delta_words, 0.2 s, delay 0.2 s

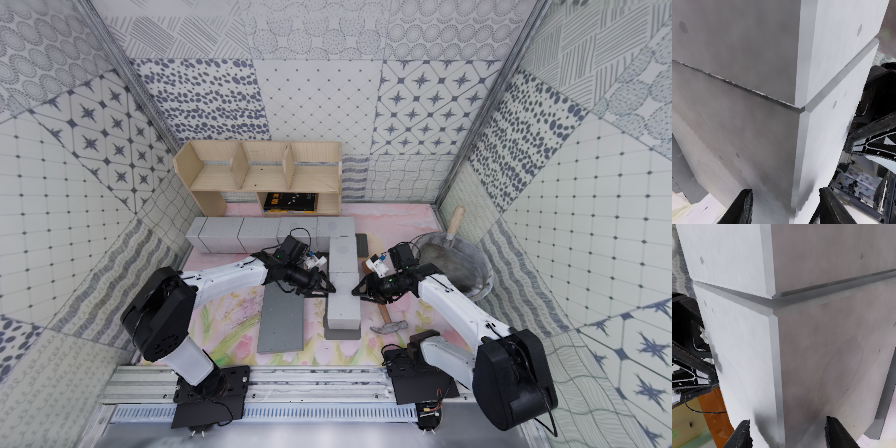R 75 684 265, -78 63 0, 63 77 -5, 39. L -23 684 273, 81 55 -21, 56 -83 -1, 36. Camera 804, 0 78 63, 100 0 0

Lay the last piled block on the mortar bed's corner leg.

R left 6 up 3 near 13 tipnear 2 ccw 3 tipleft 2 open 20 L right 13 up 4 away 7 tipaway 5 tipright 1 open 20
